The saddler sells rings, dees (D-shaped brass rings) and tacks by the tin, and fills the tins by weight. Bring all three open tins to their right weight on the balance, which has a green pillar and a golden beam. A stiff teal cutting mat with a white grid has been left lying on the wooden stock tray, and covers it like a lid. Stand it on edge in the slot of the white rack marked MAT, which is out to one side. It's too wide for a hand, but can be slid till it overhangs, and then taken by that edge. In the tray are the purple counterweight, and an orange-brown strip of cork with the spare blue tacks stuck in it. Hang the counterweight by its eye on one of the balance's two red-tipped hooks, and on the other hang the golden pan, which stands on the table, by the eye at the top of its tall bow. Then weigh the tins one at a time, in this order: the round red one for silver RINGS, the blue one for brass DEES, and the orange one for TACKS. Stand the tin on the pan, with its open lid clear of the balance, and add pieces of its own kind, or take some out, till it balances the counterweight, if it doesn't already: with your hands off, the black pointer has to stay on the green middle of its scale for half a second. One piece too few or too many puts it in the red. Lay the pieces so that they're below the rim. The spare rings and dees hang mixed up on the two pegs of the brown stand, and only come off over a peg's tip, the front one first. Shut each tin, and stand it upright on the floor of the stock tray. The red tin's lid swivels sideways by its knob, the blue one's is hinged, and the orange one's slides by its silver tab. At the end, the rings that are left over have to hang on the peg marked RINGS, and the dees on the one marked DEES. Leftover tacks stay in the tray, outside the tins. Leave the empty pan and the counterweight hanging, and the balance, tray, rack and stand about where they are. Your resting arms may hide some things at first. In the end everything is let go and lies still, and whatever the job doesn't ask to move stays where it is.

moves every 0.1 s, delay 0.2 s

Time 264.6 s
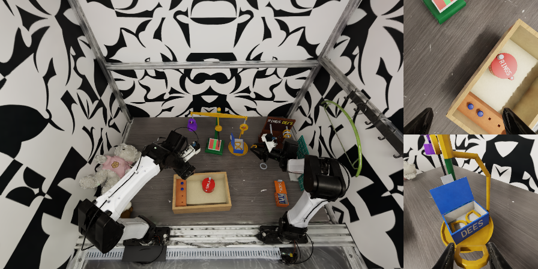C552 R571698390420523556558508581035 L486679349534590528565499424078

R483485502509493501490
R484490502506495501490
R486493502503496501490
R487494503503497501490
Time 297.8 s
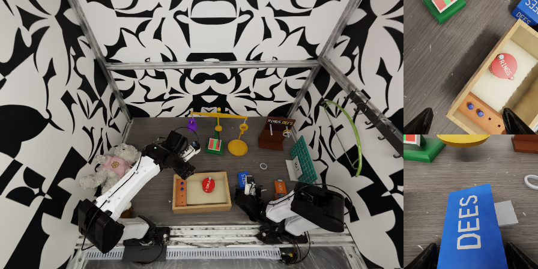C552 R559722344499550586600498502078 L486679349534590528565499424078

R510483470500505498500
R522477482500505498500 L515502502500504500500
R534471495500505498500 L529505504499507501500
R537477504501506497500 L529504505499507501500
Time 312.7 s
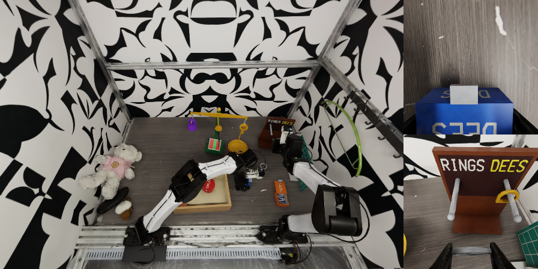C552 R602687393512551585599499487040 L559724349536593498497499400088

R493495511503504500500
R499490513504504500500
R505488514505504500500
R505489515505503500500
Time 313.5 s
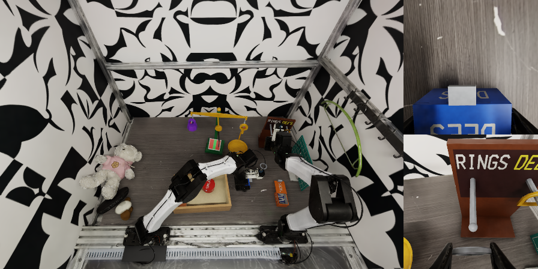C552 R598689399514553584599498485040 L559723349536593498497499400088

R504491510504501500500
R503491507504501500500
R503490505504501500500
R503490504503501500500
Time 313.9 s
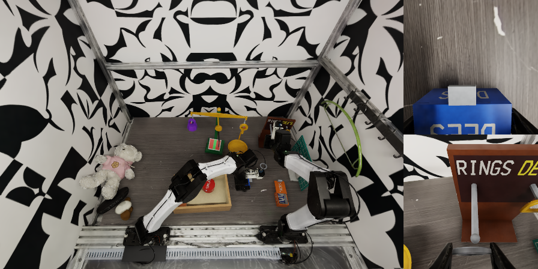C552 R598690402514552584599498485040 L559723349536593498497499400088

R503491504503501500500
R503491504503501500500
R503494503
R503495502
R503496501
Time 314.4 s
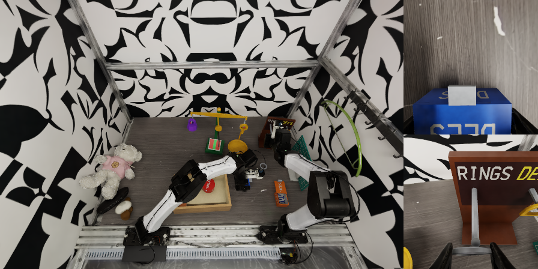C552 R598688402514551585599499485040 L559723349536593498497499400088

R502497501
R502499500
hold
hold
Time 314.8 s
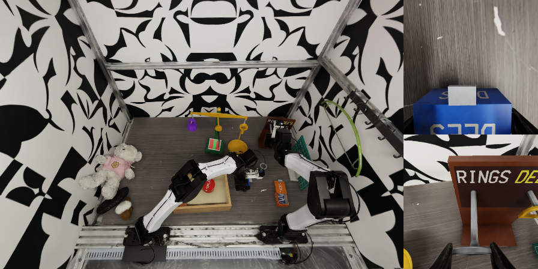C552 R598687403514550585599499484040 L559723349536593498497499400088

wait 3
R501500504 L500500500500500500482
R503500509499501501500 L500500500500500500482
R503501514498501501500 L500500500499500500490
R503504514496501501500 L500500500499500500491
R502509510495500501500 L500500500500500500491
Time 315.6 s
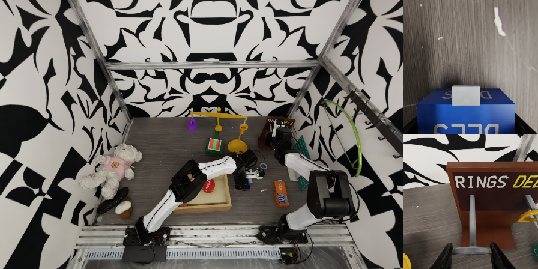C552 R599685406515549586599499483040 L559723349536593498497499400080

R501512503494500500500 L500500499500500500491
R500513502494500501500
R500513503494500501500
R500511505494500501500
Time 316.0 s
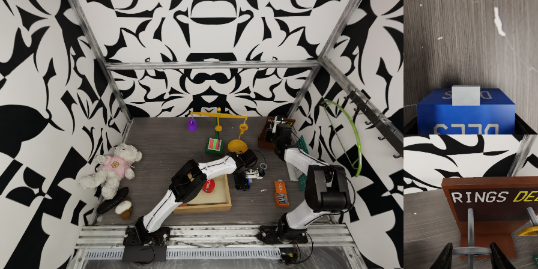C552 R600685409516550585598499482040 L559723349536593498497499400080

R500512504495500501500
R500512502495500501500
R500512500495500501500
R499511499495500500500
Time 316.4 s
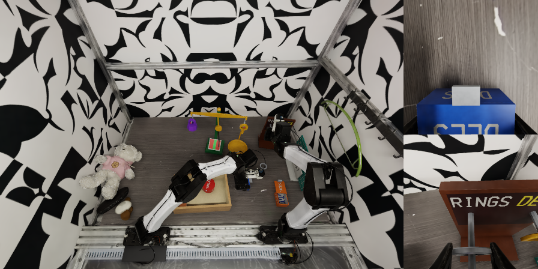C552 R600686411516551584598499482040 L559723349536593498497499400080

R499510498496499500500
R499510497496499500500
R499510497496499500500
R499510497496499500500
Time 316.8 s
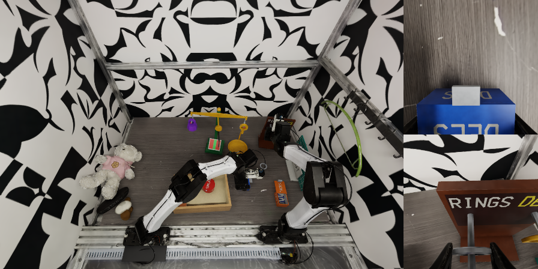C552 R601686412516552584598499482040 L559723349536593498497499400080

R499509498496499500500
R499507498
R499503499
hold
R499498501
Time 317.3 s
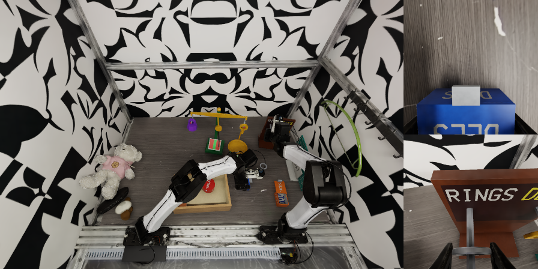C552 R601689411516555582598499482040 L559723349536593498497499400080

R499498501
hold
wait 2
R500499501501500500514 L500492500
R500499500501500500511 L500483500
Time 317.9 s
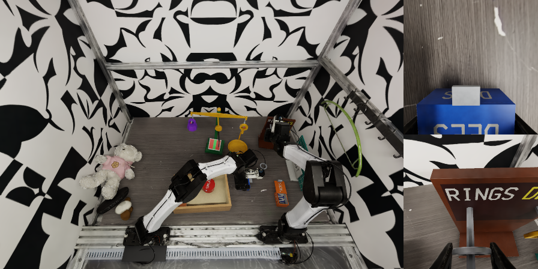C552 R601689411516555582598499482040 L559723349536593498497499400080

R500499500501500500507 L499468500
L500453500
L502453502
R499496496 L506444505502500497490
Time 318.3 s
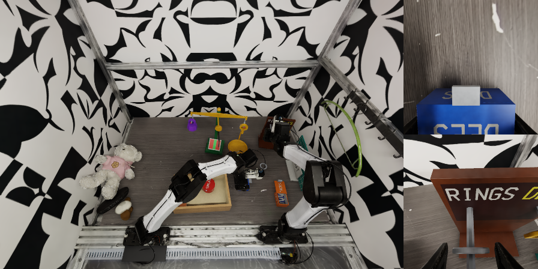C552 R601689411516555582598499482051 L558722348533594495497496400080

R498494492 L504440504502500497490
R498493490 L504442503502500496490
R497491483 L494449498502500497490
R496492477 L480456492
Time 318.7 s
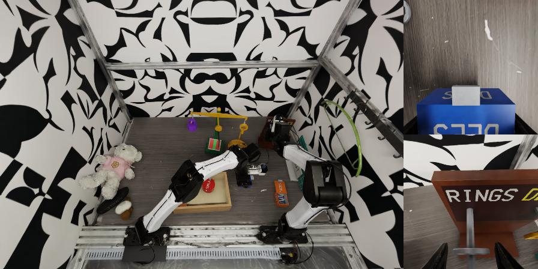C552 R601687411516554583598499482051 L560708349535594496497497400080

R496495475 L477453491502499498490
R495498474 L473442492504499495490
R495501473497500500500 L472437495505498493490
R495503472497501500500 L469440496505498493490
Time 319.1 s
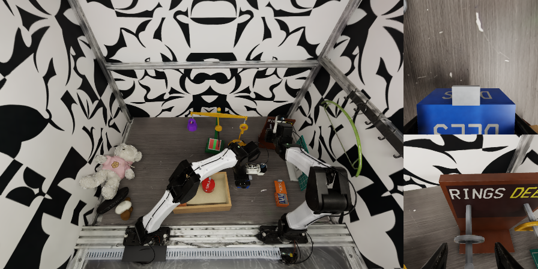C552 R601684406516552584598499482051 L553704345530595493497493400080

R494504470493497497500 L466449496505498494490
R493505467490494494500 L462459494505499495490
R494507466488492492500 L462464494504499495490
R493511464486490491495 L463468495505499494490
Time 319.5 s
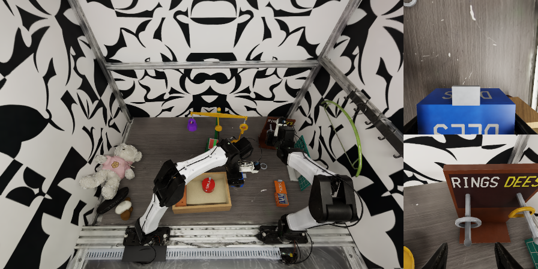C552 R600682399516554583599496484051 L539694341530595494500493400080

R493516463485489490495 L464469497506500493490
R493518464484488490500 L465472496506500493490
R493519463484488490495 L467475496506500493490
R493518464483487490495 L467477496506500492490
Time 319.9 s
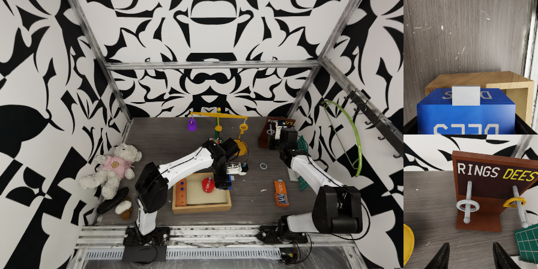C552 R599683392514560579599487493047 L526692338528596494502493400080

R493518464484488490500 L468480496506501493490
R494518463484488490500 L467481496506501493490
R494518463484487490500 L467482495506501493490
R493518463484487491500 L467483494506501493490
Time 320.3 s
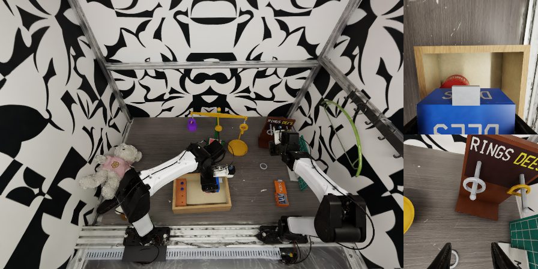C552 R598685383512568572597476506043 L510691334529596495504494400080

R493518462483487491493 L467487493506500493490
R494518461483487490493 L468490493506500493490
R494517462483487491500 L469493493505500493490
R494517458482485489495 L483503498505501494490
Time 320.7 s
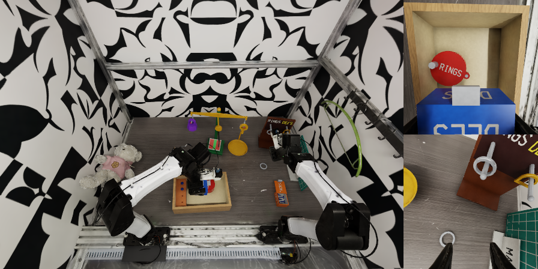C552 R598687377511574566594470518037 L498692331529596497506495400080

R494517455480484488495 L497512503505502494490
R494517452479482487494 L507508506505503494490
R496516450478482487500 L510497508506503493490
R498515450478482486494 L512488511506502492490
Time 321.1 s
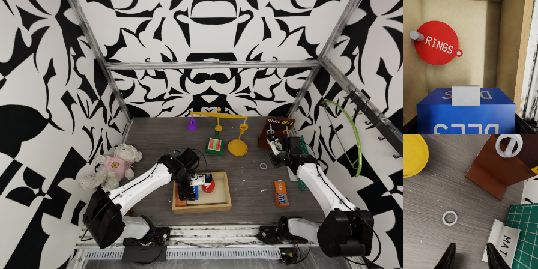C552 R596689368510582557586464536031 L491699327529596496507494400080

R500514450478482486500 L510487509505501493490
R501513451479481485495 L508488507504501494490
R502512451479481485500 L507488506504501495490
R503512451479481485500 L506489506504501495490
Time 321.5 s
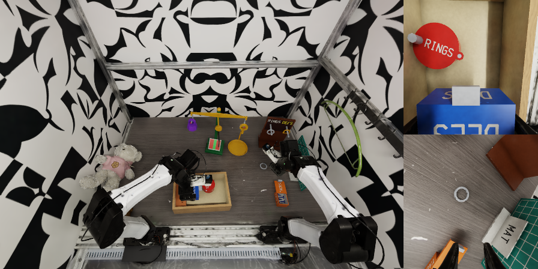C552 R595693357511589544574463557025 L493699329531595498506496400080

R505513450478482485500 L505489505503501496490
R506513449477482485500 L504490504503500497490
R507514448476482485500 L503492503
R509514447476481485500 L502495502
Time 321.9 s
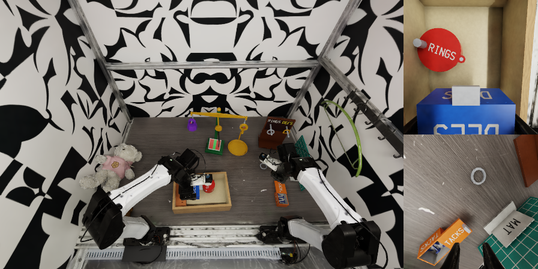C552 R595694347516593533557464574023 L494697330534594499505497400080

R510514446476482485500 L501498501
R512514446476482484500
R512513446475481484500
R514514448475481484500
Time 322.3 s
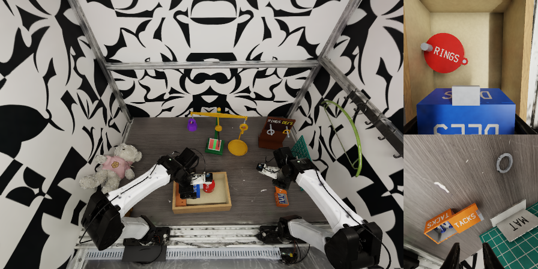C552 R595697338522595521539471588023 L494696330535594501505499400080

R515514449475482484500
R516516453476482484500
R516516457477483484500
R515513464481487487500
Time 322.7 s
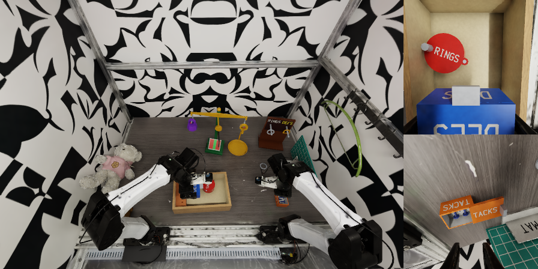C552 R597701328531594510519484597023 L494696330535594501505499400080

R514512472485492490500
R514511477489495492500
R512512480490497493500
R511511483492498494500
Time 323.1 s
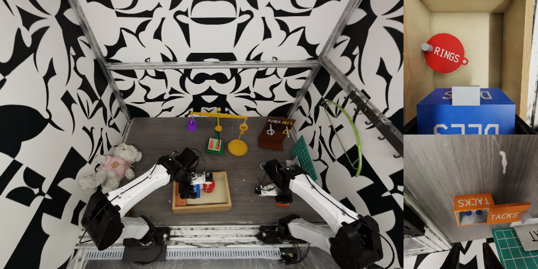C552 R598705323537593504509492599023 L494696330535594501505499400080

R510511485493498495500
R510510485493498496500
R510511485493498496500
R510508485493499496500
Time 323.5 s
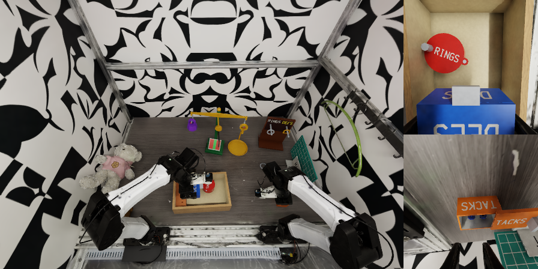C552 R599708323538592504507493600023 L494696330535594501505499400080

R509506485493499496500
R508503484493499496500
R508503483493499495500
R509503482492500495500
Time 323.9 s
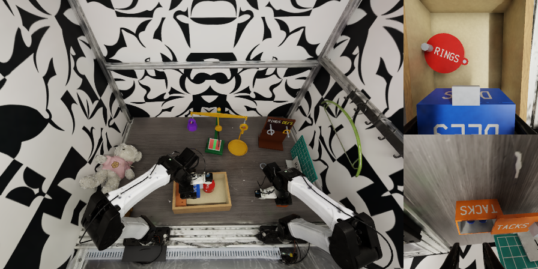C552 R599710324538592505506493600023 L494696330535594501505499400080

R509503482492500495500
R508501484493500496500
R505500487494500497500
R504499491496500498500
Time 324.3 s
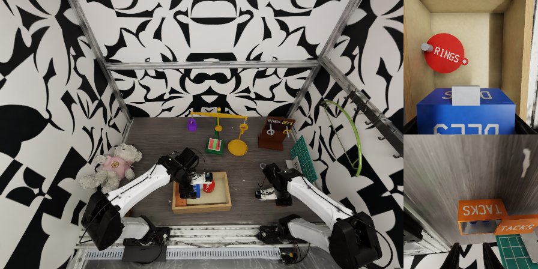C552 R601711321540591501506496600023 L494696330535594501505499400080

R502499495
R501500497
hold
hold
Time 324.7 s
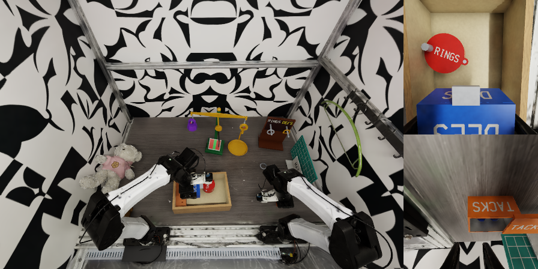C552 R602710319542591498506499600023 L494696330535594501505499400080

hold
hold
R502508501 L500508500
R504516500 L500517501
R505521501 L500525500
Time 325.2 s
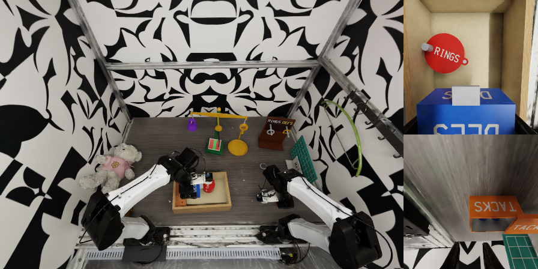C552 R602712318542591497506500600023 L494696331536593502505500400080

R504522506 L498532498
R502518510504499501500 L498534497
R501516511504499501500 L499531498
R500510511504499501500 L499523499
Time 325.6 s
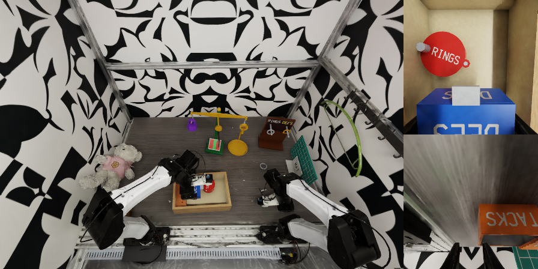C552 R604717316543590495507503600023 L494702331535594501505499400080

R500507510504499501500 L499521499
R500505509503499501500 L499519499
R500505507503499500500 L498521497
R500504507 L497518496
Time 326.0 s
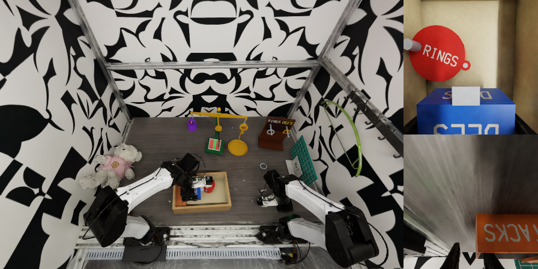C552 R604720317542591496507501600023 L495707331536593502505500400080

R499503506 L497516496
R499502506 L497516496
R499501506 L496517495
R499501505 L495518494
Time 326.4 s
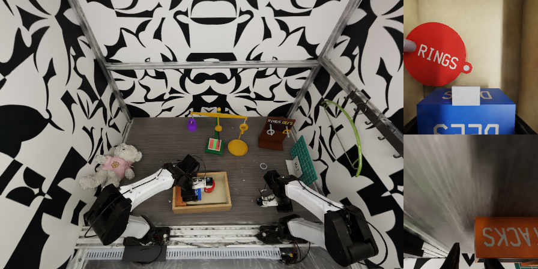C552 R604721317543590497507500600023 L495710332536593503505501400080

R499501505 L496517494
R499501504 L496514494
R500501503 L496512494
L495510494498500501514
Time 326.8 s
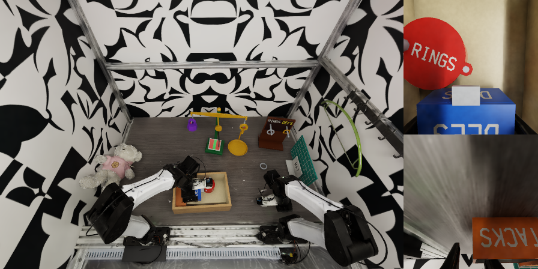C552 R604721318542591498507499600023 L495712332536593503505501400080

L495510493497500501510
L495510493497500501508
L493510491496500502500
L493509491496500502500
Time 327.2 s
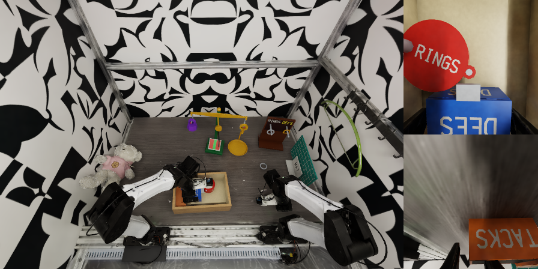C552 R604721319542591499506498600023 L496713332537593504505502400088

L495506493497500501500
L497504495
L498502497
L499501497
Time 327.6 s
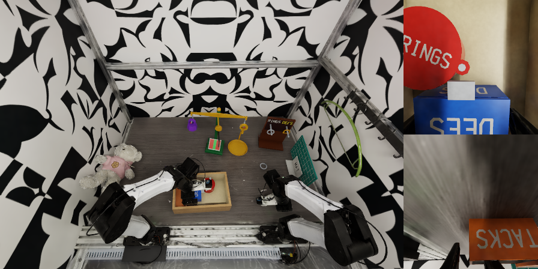C552 R604721319542591499506499600023 L494715331536593502506500400088

L499501497
L499501497
L499501497
L499501497
L499501497
L499501498
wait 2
R500499500500500500477 L500500502
R500499500500500500477 L500500505
R500499500500500500493 L500497506
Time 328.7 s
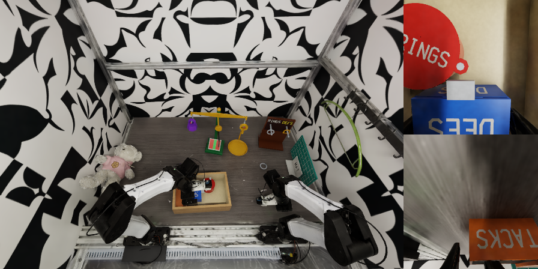C552 R604721319542591499506499600008 L494715331536593502506500400088

L500495506
L501486506
L502478506
L503464507
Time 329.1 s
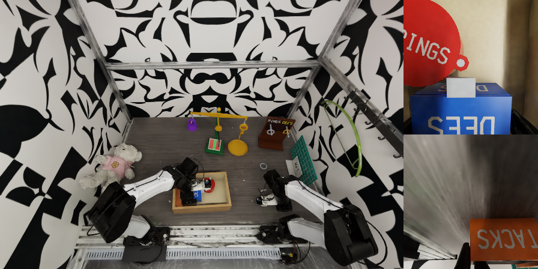C552 R604721319542591498506499600002 L493714330535594499506497400088

L503454507503501499500
L501446508504495498500
L497446507505489497500
L495461504503488498500
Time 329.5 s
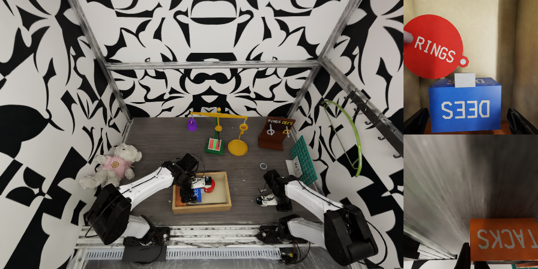C552 R604721319542591498506499600002 L494702331537593500508497400088

L492467511503483499500
L490469520503479499500
L489468530504475499500
L488466536506473498500
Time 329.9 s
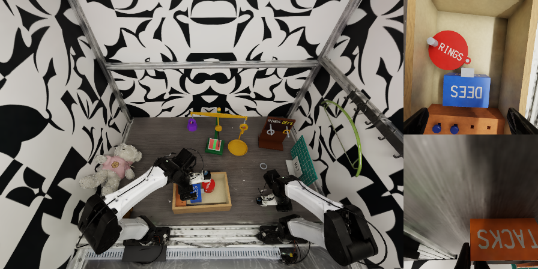C552 R604721319542591498506499600002 L493695331538592503519495402088

L489468537506474498500
L490472534506476499500
L491475530506479499500
L492479527506482500500
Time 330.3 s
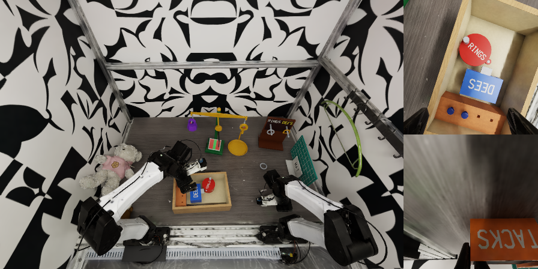C552 R604721318543590498506499600002 L490687339538591513542495409088

L493482525505485500500
L494483524505487500500
L495485523505489501500
L495486522506490501500
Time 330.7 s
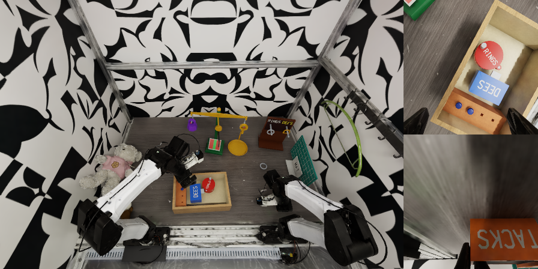C552 R604721318543590498506499600002 L488683343537591519554495416088

L496486521506491501500
L495486521506491501500
L496486520506492501500
L497488518506494501500
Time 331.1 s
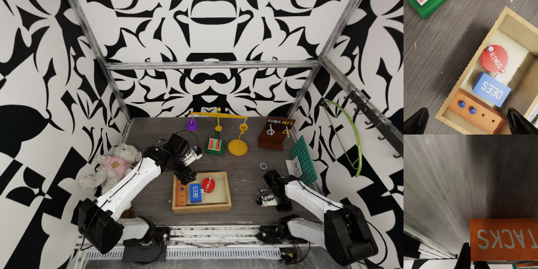C552 R604721318543590498506499600002 L487682345536591521560495420088

L497490516506495501500
L498491515506496501500
L498491515506496501500
L498491515506497501500
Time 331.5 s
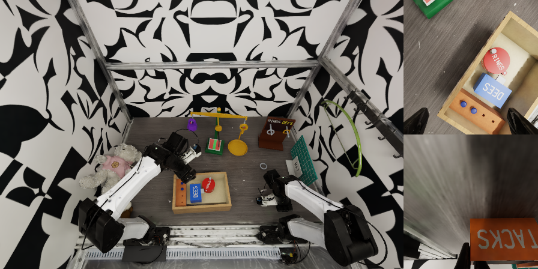C552 R604721318542591498506499600002 L487681346536591521562494422088

L499492514506497501500
L500494510505498501500
L501497507503499500500
L502498504
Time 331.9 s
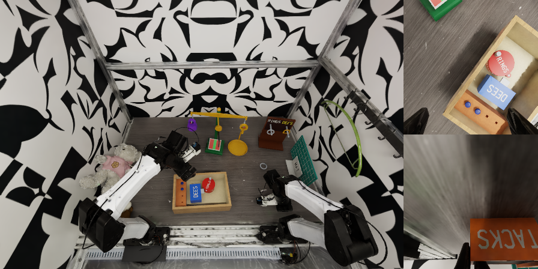C552 R604721319542591498506499600002 L486679349533591526564498423088

L502498502
L502499501
hold
hold
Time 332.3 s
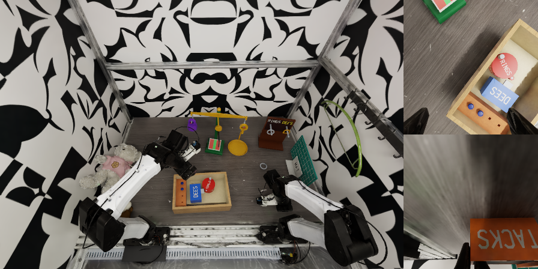C552 R604721319542591498506499600002 L486679350533590527565499424088

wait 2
R500494500
R500487500
R500474499
R501466496
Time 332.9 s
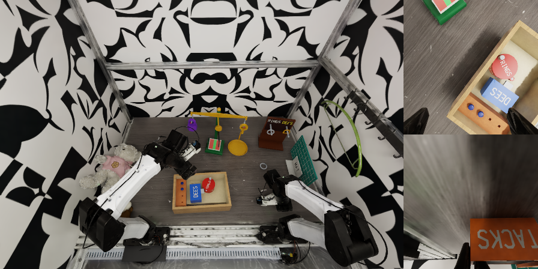C552 R604719320542591500506497600002 L486679350533590528565500424088

R495468504496494499498
R489474512495489499498
R488484513494487498498
R483490519494486498498
